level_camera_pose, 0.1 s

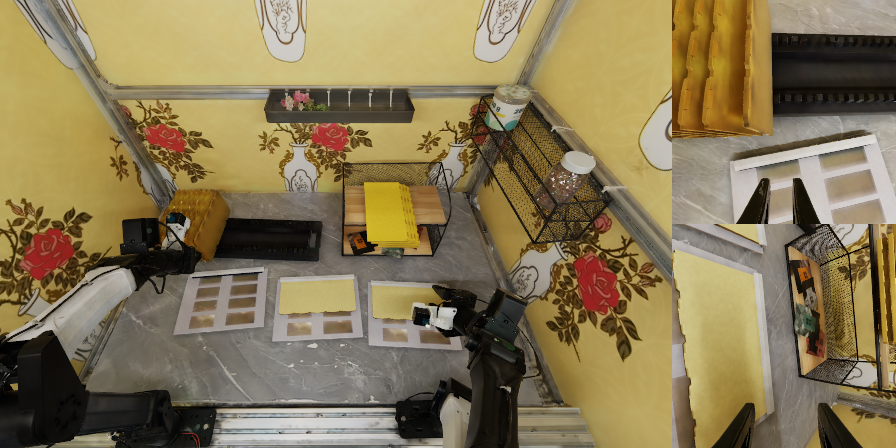R 245 679 324, -33 54 78, 13 -79 60, 43. L -389 667 441, 12 77 63, 99 -8 -9, 15. Camera 799, 0 77 64, 100 1 0
R561670331467554578513421560043 L403667360512577563599492491015

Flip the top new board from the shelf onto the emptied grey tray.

R561670331467553578513421560044 L413661360512568572597507477015
